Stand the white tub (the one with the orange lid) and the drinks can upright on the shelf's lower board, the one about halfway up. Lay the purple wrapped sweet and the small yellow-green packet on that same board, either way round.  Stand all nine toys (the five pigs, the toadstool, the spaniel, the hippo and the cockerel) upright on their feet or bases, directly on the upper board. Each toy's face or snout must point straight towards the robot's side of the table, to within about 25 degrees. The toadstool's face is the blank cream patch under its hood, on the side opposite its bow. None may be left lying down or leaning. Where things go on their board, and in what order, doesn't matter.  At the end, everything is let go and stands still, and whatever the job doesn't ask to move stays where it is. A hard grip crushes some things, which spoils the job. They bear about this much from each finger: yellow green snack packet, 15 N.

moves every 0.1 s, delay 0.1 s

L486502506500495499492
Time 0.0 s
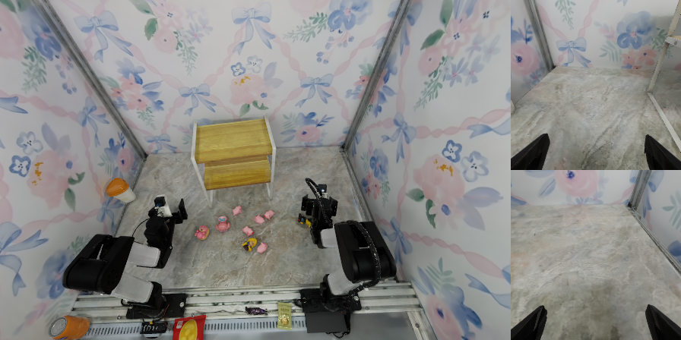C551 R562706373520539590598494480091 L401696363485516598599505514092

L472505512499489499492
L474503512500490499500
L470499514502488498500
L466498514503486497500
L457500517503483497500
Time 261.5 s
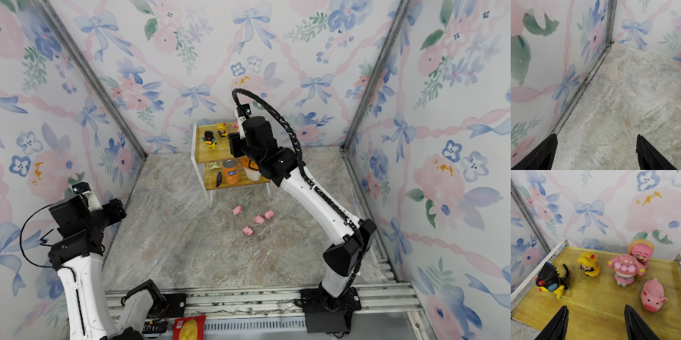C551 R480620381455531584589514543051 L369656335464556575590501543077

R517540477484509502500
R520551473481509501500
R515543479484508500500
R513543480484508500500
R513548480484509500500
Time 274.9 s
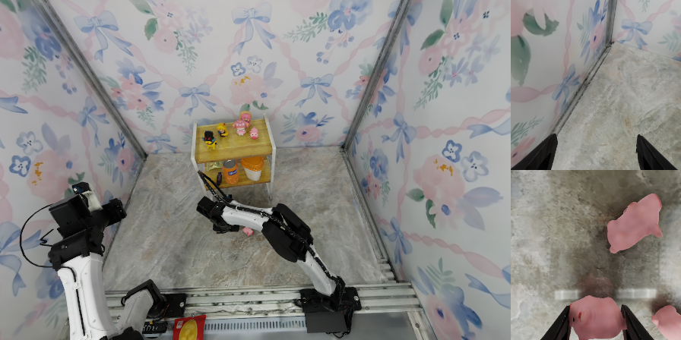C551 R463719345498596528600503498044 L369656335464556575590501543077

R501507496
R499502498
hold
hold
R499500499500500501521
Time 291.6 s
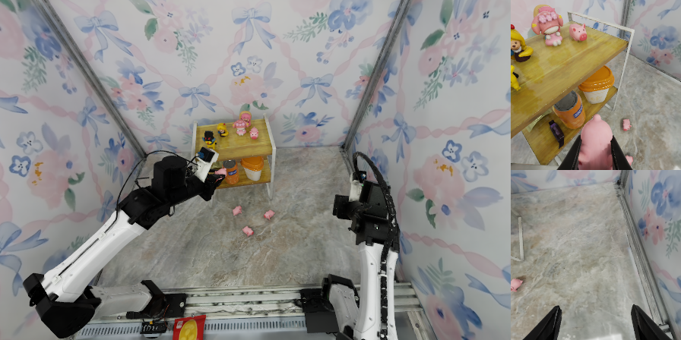C551 R570661341510569571599502484064 L467636356556543571577505436025

L498477550499469499500
L499484549499470499500
L497492541499475499500
L498497542500476499500
L500500543501476499500
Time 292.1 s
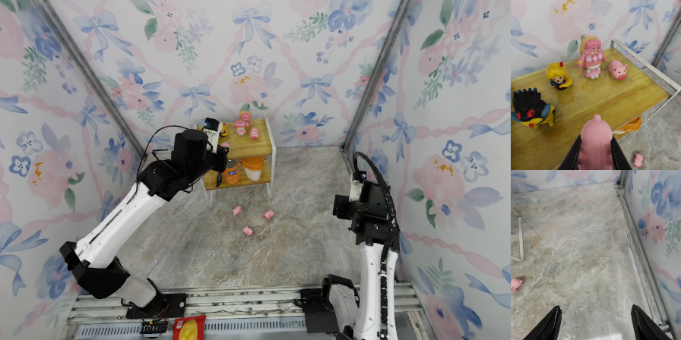C551 R570661341510569571599502484064 L469626372533542584593501463025

L501500539502479500500
L503506541502478500500
L502511541502477500500
L500509534502480499500
L498517529502483500500
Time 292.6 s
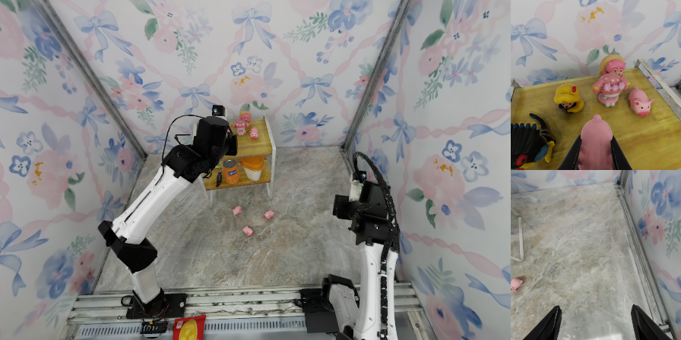C551 R570661341510569571599502484064 L471625387513540591599499486025

L496520525501485501500
L496517525502487500500
L498513521503490500500
L497515516502493501500
L497514513502494501500
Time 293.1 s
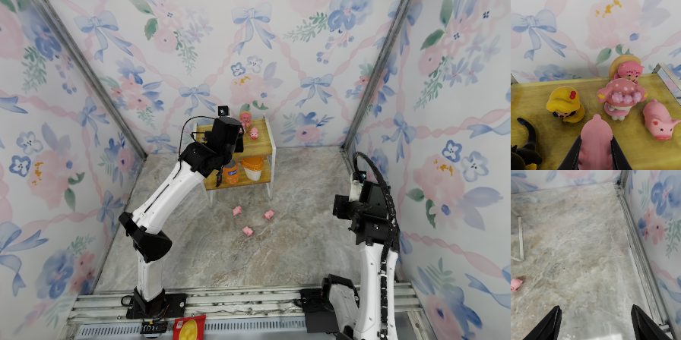C551 R570661341510569571599502484064 L472631393503540591600499498025

L498516513502495501500
L497512512503496500500
L497507511503496500500
L496501509503497499500
L495495508504497499500
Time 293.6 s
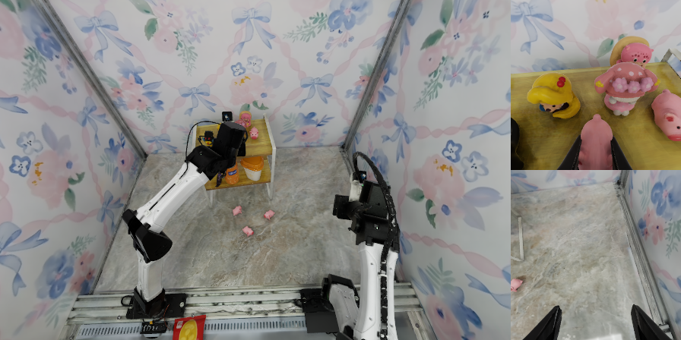C551 R570661341510569571599502484064 L473638394501543590600501498025

L495497507503497499500
L496499507502498499500
L496501506
L496502506501498500500
L497503505
L497501505
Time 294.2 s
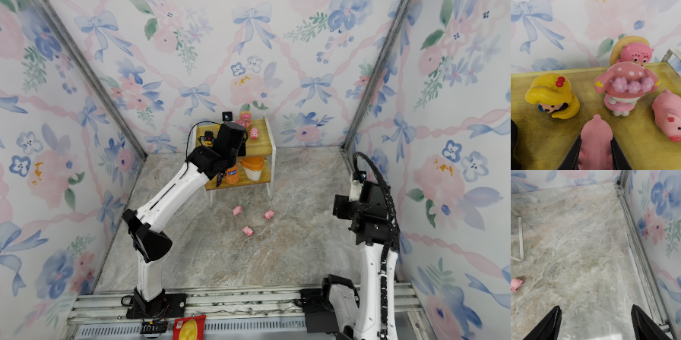C551 R570661341510569571599502484064 L473638394501543590600501498025

L497501505
L497501505
L497501505
L497501506
L497500505
L497500505
L498500503
L498500502
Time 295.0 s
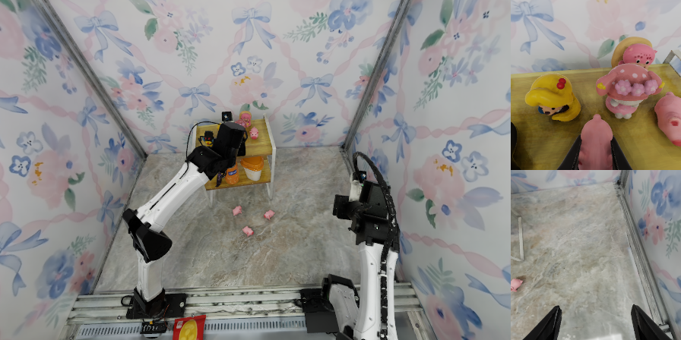C551 R570661341510569571599502484064 L472638395500542591600501499025

hold
hold
hold
hold
hold
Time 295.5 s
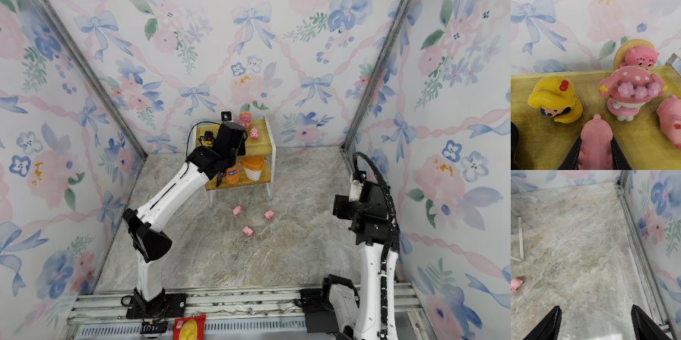C551 R570661341510569571599502484064 L472638396499541591600501500025

L500501500499501500523
L500501500499501500523
L500501500499501500514
hold
L502501499
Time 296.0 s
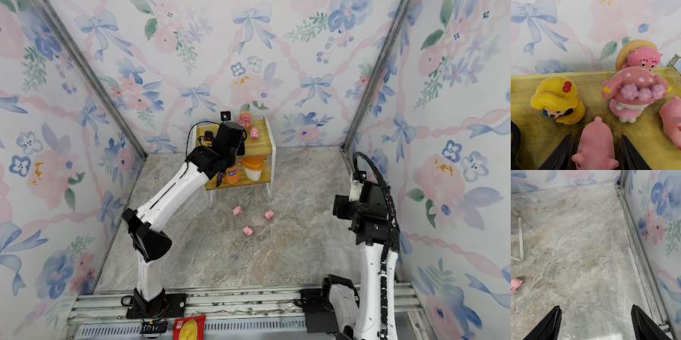C551 R570661341510569571599502484064 L471638396499541591600501501048

L502501499
L502501499
hold
hold
hold
hold
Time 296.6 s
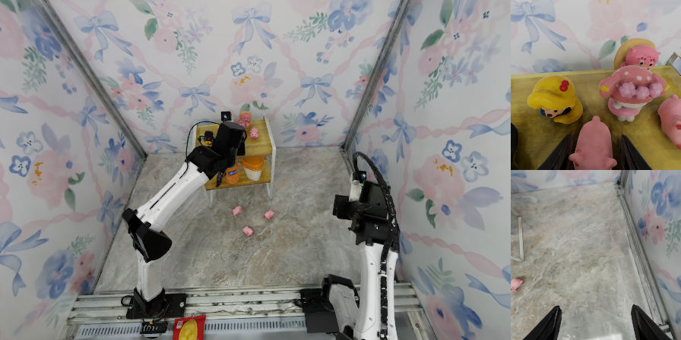C551 R570661341510569571599502484064 L472638396500542591600500500048

hold
hold
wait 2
R489510503499496501505 L502492495
R478520507498491502505 L503487490
R470529510498487503500 L502484487
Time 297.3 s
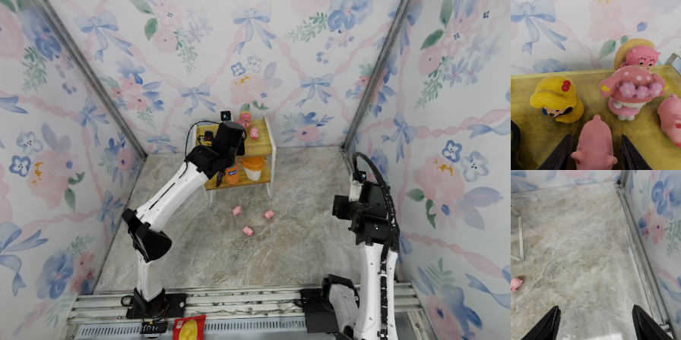C551 R569663341509570571599502486067 L472637395500542591600500500048

R468529512500486503500 L502489485
R470525513502487503500 L501495486498499503500
R468522514503487503500 L497496482497499503500
R467520515504486504500 L493492477497499502500
R466521516504487505500 L491493474496499502500
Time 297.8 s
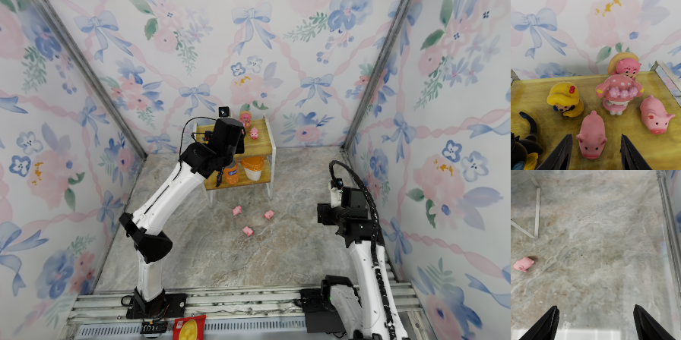C551 R557677342494575566600504504068 L473631390502542591600500498048

R465522516504487505500 L484490468494500501500
R464523516504486505500 L475485464493500499500
R464521516504487505500 L471482462493501497500
R464520517505487505500 L467486460491502496500
R463519518506487505500 L465496460489502497500
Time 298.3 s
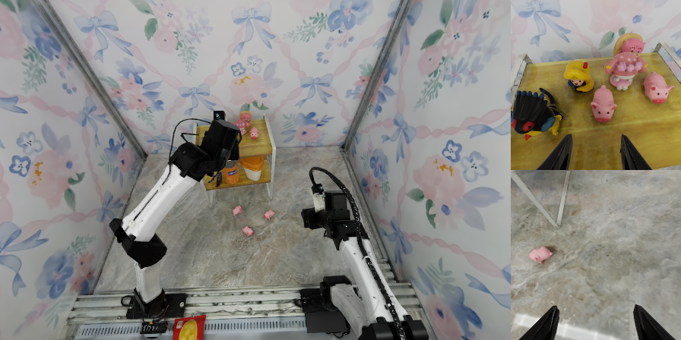C551 R544689345479575562597508522068 L468629380503550587600500496048

R462519518506487506500 L464507461486502499500
R462518518506488506500 L461513468486500500500
R461517518507488506500 L458515473487499500500
R461517518507488506500 L456515476488498500500
R472508514507492505500 L470510482492499500500
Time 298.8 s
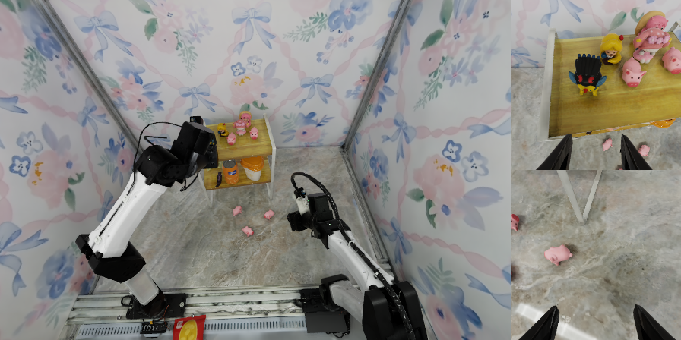C551 R531701349466574558592511539068 L454629368505561579600497496048

R472508513507492505500 L471507484494499500500
R469509512508491505500 L468510486495498500500
R463518511507489505500 L459514485494497501500
R472513508505492504500 L468508489496497501500
R475508508506493504500 L470505489498498501500
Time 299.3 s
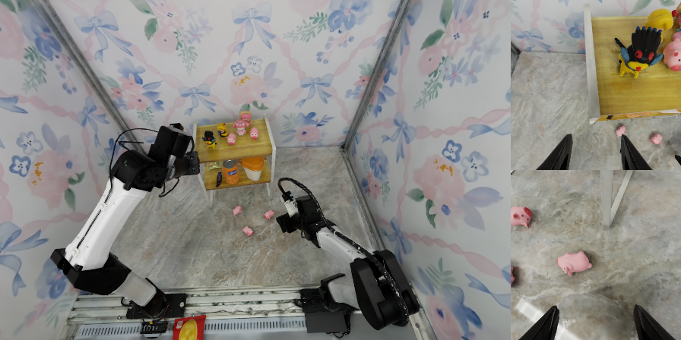C551 R520710351458572555586512549068 L439632362501567574600496502048

R474505509508493505500 L468508489498498501500
R470512507507491504500 L460514488497497502500
R477510503504493503500 L470507493
R485501504504496503500 L474504493501499500500
R491493505505498504500 L472506494501498500500
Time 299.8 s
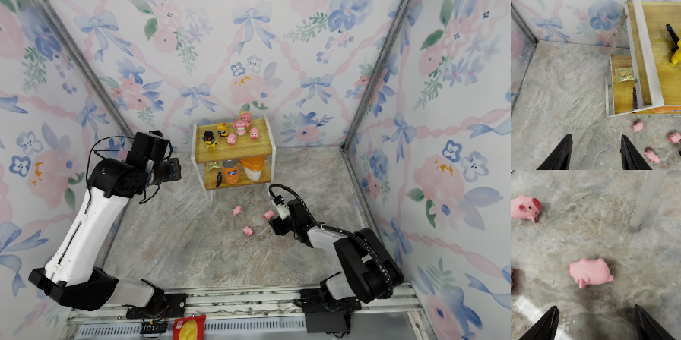C551 R513716352453570554582512556068 L425635358495570571600498509048

R493494503504498503500 L463512493501497501500
R494497500502498502500 L473507495
R495499499 L476505494503499500500
R495500498 L474506495504498500500
R496500498 L465512493503496500500
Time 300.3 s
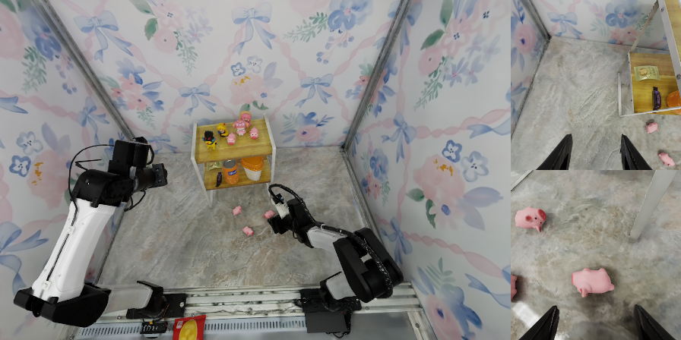C551 R512714353451566556581512558068 L412638355491570571599498514048

R498501498 L475507495503497500500
L477506495504498500500
L474508495505498500500
L465514491505496501500
L476507494505498501500
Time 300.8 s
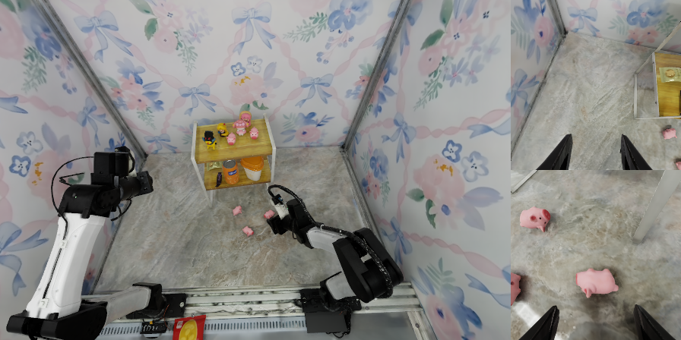C551 R511714353450566556580512558068 L399644350484570570597498524048

L480505494506499501500
L476507494507498502500
L467514489506496502500
L477509493506498502500
L479506494507499503500
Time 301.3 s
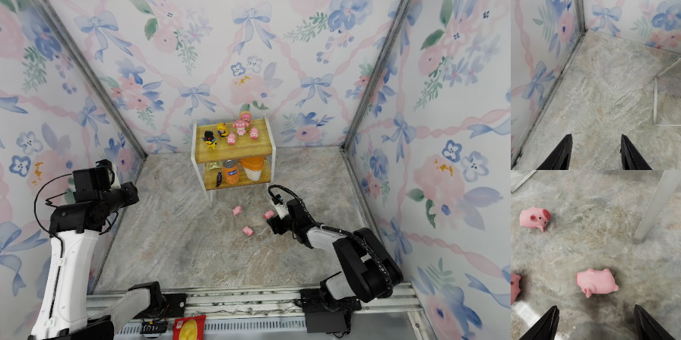C551 R511714353450566556580512558068 L385649344477567570594498533048

L479507494508499504500
L475511491507497504500
L479508492507498504500
L485504496507500504500
L488503498506500504500
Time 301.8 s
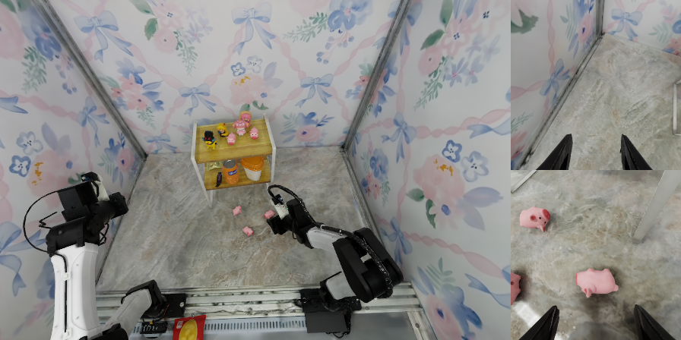C551 R511714353450566556580512558068 L376653338470563572592499540048

L490503498505500504500
L492503499505500503500
L493503499504501503500
L493502499504501503500
L494502499504501503500
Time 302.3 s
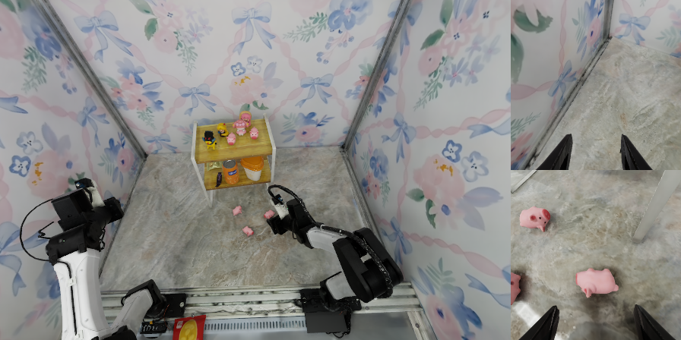C551 R511714353450566556580512558068 L371655336466560573590500543048

L494503499504500503500
L495503500503501503500
L497501501503501502500
L499500503503501502500
L500501503502502501500
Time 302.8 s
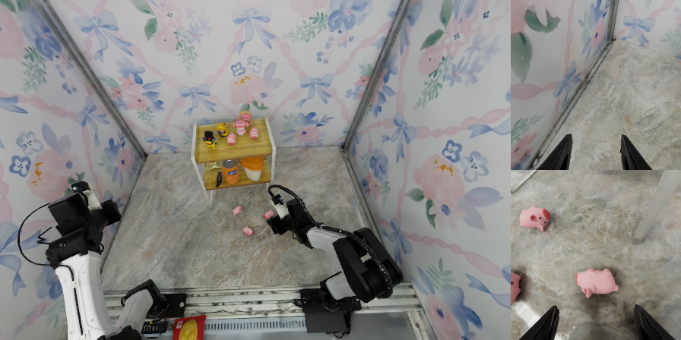C551 R511714353450566556580512558068 L369655334464558573590501544048

L501501503
L501501502
L500501502
hold
hold
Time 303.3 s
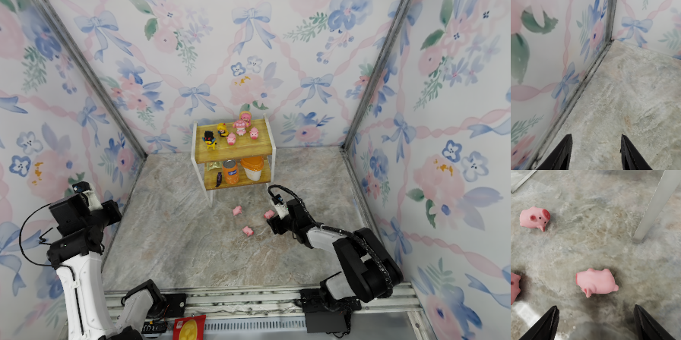C551 R511714353450566556580512558068 L369656335465557574590501543048

hold
hold
hold
hold
R497505505501501500500
R493509508502502499500
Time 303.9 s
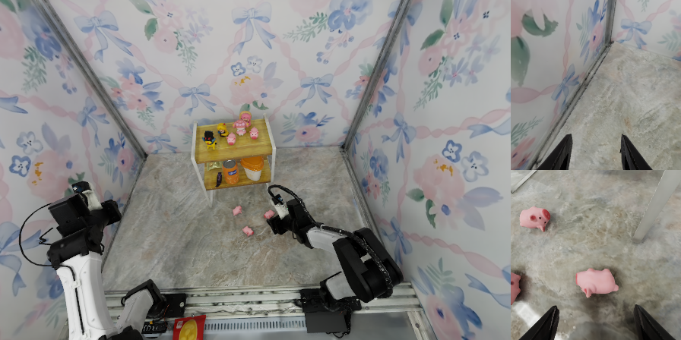C551 R511715353450566555580512558068 L369655335465556575591501542048

R493507509503502499500
R493502512504502500500
R494497516505502502500
R494498516505502502500
R493496516505501502500
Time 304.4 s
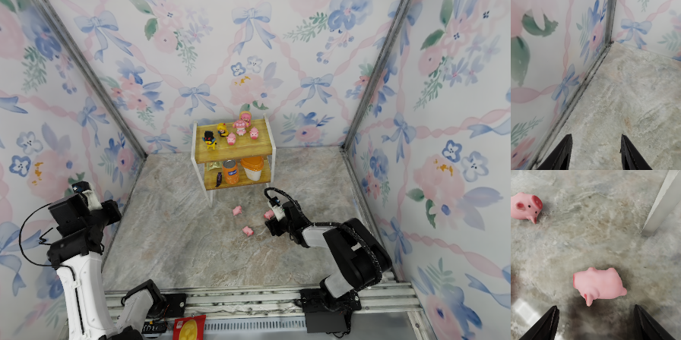C551 R509721353452569554581511558068 L369655335465556575591501542048

R493492515505501502500
R493494514504501502500
R493496513503501501500
R493498514503501501500
R495498511
